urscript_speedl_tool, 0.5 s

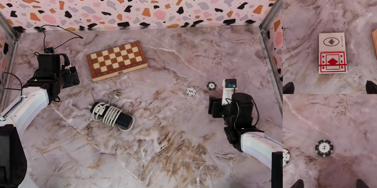R 296 828 362, -1 60 80, 100 -1 2, 72. L -322 794 440, -18 78 60, 97 2 26, 93. Camera 877, -1 91 42, 100 1 0

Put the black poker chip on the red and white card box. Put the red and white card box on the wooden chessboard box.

speedl(in_tool([0.002, -0.005, 0.002, 0.01, -0.01, -0.01]), a=5) # right
rq_move(75) # right
speedl(in_tool([0.021, 0.012, 0.011, -0.02, -0.09, -0.01]), a=5) # left
rq_move(0) # left
